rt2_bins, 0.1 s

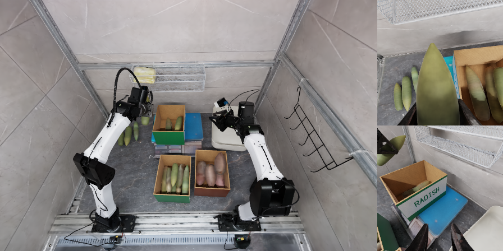R 425 -193 323, 64 67 -37, 72 -69 0, 30. L 500 163 310, 72 3 -69, -8 -99 -12, 46. Camera -109 -72 913, 63 1 -78, -1 -100 -2

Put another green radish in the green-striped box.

0 128 128 128 128 128 128 173 130 111 128 137 122 126 255
